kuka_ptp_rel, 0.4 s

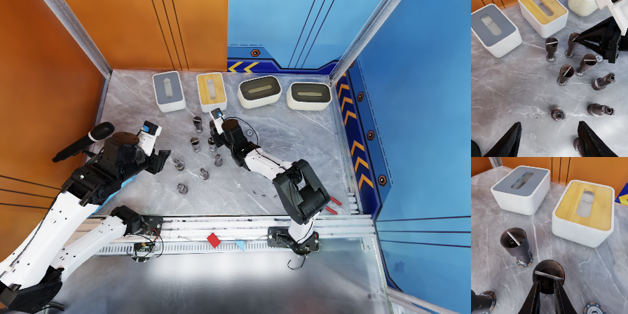R joints 41 114 65 18 0 1, 410 43 99, 66 55 -50, 64 -77 1, 16. L joints -24 50 51 -46 -3 -3, 242 205 214, 66 -24 -71, -34 -94 0, 59. Camera 15 -35 849, 34 -2 -94, 9 -99 5

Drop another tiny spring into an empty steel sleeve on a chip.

R: PTP_REL {A1 -1.83, A2 -9.98, A3 0.36, A4 -32.66, A5 1.67, A6 -7.01}
R: GRIP(16.0)
L: GRIP(60.1)
